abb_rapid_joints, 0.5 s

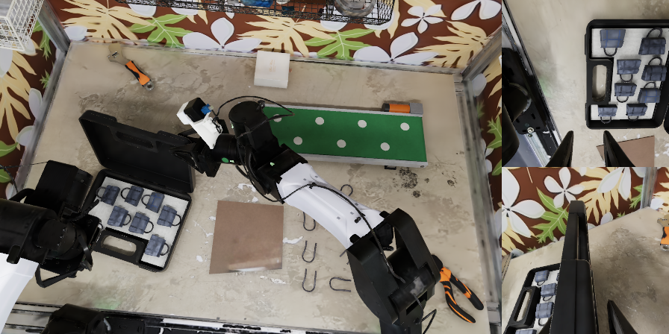R joints 41 121 88 9 -37 0, 372 157 186, 15 93 -32, 93 -25 -26, 40. L joints -9 61 61 -86 -5 -86, 154 300 177, 5 9 -99, 98 -22 3, 30. Camera 62 -3 875, 37 2 -93, 8 -100 1
T_ROB_R: MoveAbsJ [40.6,120.5,87.6,8.5,-36.7,-0.5], vmax, fine, tool0;
T_ROB_R: g_MoveTo 40.1;
T_ROB_L: MoveAbsJ [-8.5,61.3,60.6,-85.9,-4.9,-86.1], vmax, fine, tool0;
T_ROB_L: g_MoveTo 29.7;

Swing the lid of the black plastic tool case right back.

T_ROB_R: MoveAbsJ [33.8,133.3,100.5,3.4,-49.4,20.9], vmax, fine, tool0;
T_ROB_R: g_MoveTo 39.8;
T_ROB_L: g_MoveTo 30.2;
